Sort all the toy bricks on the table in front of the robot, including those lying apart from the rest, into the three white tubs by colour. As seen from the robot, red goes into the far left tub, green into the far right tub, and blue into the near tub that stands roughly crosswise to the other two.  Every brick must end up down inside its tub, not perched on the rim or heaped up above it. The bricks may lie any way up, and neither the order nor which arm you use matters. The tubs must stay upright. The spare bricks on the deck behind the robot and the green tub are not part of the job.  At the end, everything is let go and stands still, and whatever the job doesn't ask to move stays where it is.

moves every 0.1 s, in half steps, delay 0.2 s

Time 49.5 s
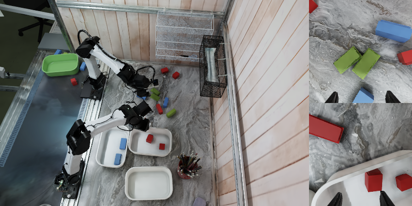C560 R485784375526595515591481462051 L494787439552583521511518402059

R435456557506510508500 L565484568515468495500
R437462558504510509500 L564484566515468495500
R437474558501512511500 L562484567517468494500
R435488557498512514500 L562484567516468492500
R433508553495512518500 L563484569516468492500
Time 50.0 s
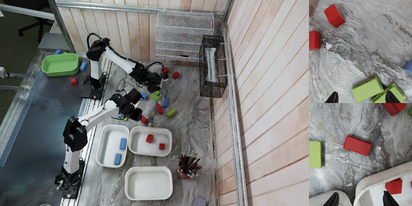C560 R473777388523596518591486460056 L509787450549579538531525408059

R434518551492512520500 L561484570516468492500
R440530545490512521500 L561486570518468491500
R443540542487510522500 L559490569518470491500
R457530521489508519500 L536490549513478496500
R465534511488508517500 L529494546513480494500
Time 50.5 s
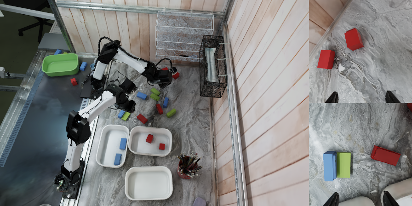C560 R462781401515598514590492458056 L523787462545572553550529418059

R473532504488508517500 L527496540513482494500
R479524506491506513500 L527496536511484495500
R479528504489506514500 L523504533510484493500
R478524500489504514500 L520504528510486493500
R480518501490504512500 L519502524509488491500
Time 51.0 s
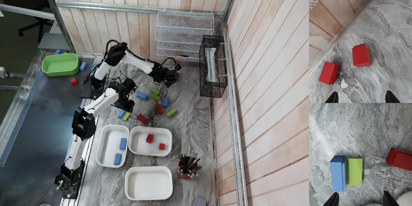C560 R459789405507600506589496455056 L530790469541567562559532426059

R481516498492502511500 L518502518507490492500
R479514495493502508500 L512500516507492492500
R482512495493502508500 L511500513505494493500
R483508497495502507500 L510498511505494493500
R485512496495502507500 L505504511504494496500
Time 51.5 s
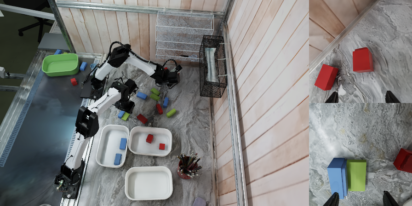C560 R458794405503600501589498455056 L532793472539565566563533430059

R485512496495502507500 L503510510504496498500
R486510498495502507500 L500510509
R486506498496502506500 L498506510
R486500498496502506500 L495504509
R486494498 L495504509
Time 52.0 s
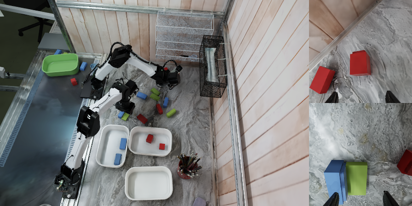C560 R458797405501600499589498454056 L533794472541563566565531431059

R486494498 L494504510
R485494496 L494504510
R487498495 L495504509
R490498498 L495504507
R495498498 L497502504
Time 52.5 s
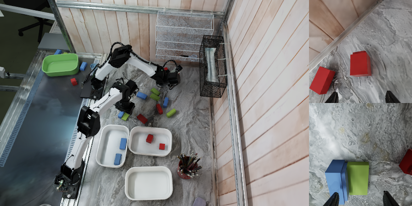C560 R457797405500600498589499454056 L533794473541563567565531431059

hold
hold
hold
hold
L505512511
L512524523500498500500
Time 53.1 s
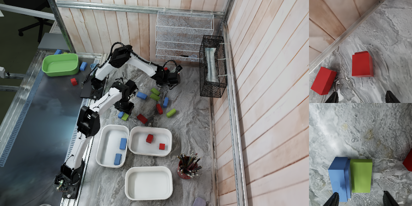C560 R456797404499600497588500453056 L533795473540562568566532432059

L513522522
L520518523
L526510516
L529506514499504494500
L529502508499504494500
